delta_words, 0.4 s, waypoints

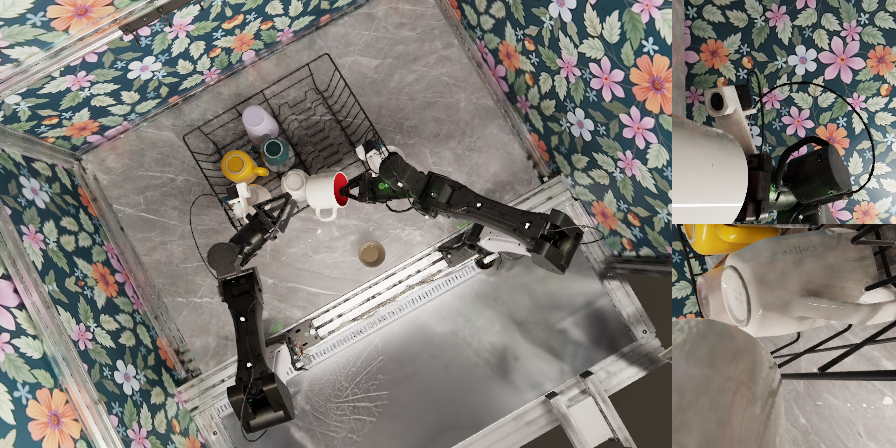R 21 1035 137, -84 54 -1, 54 84 2, 6. L -108 932 100, 71 1 71, -2 -100 4, 92. Camera 1216, 0 100 5, 100 0 0

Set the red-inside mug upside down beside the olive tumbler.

R left 25 up 39 away 19 tipaway 9 ccw 2 tipleft 15 close 6 L right 2 up 2 near 6 tipaway 1 cw 2 open 1
